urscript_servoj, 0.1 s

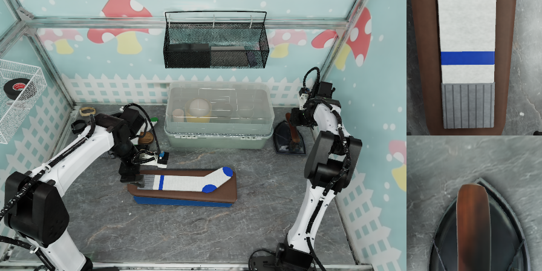R joints -21 125 107 -42 -12 -13, 517 -471 119, 52 -1 -85, -9 -99 -5, 40. L joints -25 101 88 -74 13 72, 291 130 149, -5 -23 -97, -99 11 3, 84. Camera -114 -30 871, 61 -6 -79, -7 -100 2
servoj([-0.3718, 2.1799, 1.8660, -0.7388, -0.2027, -0.2258]) # right
rq_move(146) # right
servoj([-0.4343, 1.7635, 1.5340, -1.2843, 0.2255, 1.2519]) # left
rq_move(28) # left

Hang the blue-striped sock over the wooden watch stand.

servoj([-0.3679, 2.2230, 1.8439, -0.7273, -0.1310, -0.2065]) # right
rq_move(92) # right
servoj([-0.4461, 1.7574, 1.5455, -1.2719, 0.2377, 1.2360]) # left
